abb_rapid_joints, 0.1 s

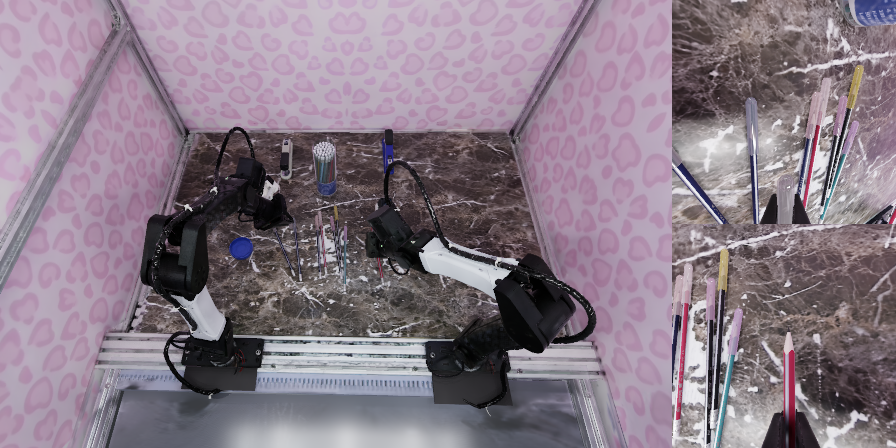R joints 43 84 47 -19 9 35, 282 -83 76, 51 25 -82, 14 -97 -21, 6. L joints -9 100 67 -40 30 -26, 346 160 74, 14 -53 -84, 18 -82 55, 8. Camera -163 -3 963, 49 3 -87, 2 -100 -2
T_ROB_R: MoveAbsJ [42.7,83.7,46.6,-18.5,9.2,34.9], vmax, fine, tool0;
T_ROB_R: g_MoveTo 5.6;
T_ROB_L: MoveAbsJ [-9.2,100.4,66.5,-40.0,30.3,-26.1], vmax, fine, tool0;
T_ROB_L: g_MoveTo 8.3;

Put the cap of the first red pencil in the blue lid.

T_ROB_R: MoveAbsJ [36.1,81.1,42.3,-18.6,10.0,28.3], vmax, fine, tool0;
T_ROB_R: g_MoveTo 0.0;
T_ROB_L: MoveAbsJ [-6.7,99.2,67.6,-50.0,23.3,-16.6], vmax, fine, tool0;
T_ROB_L: g_MoveTo 0.0;
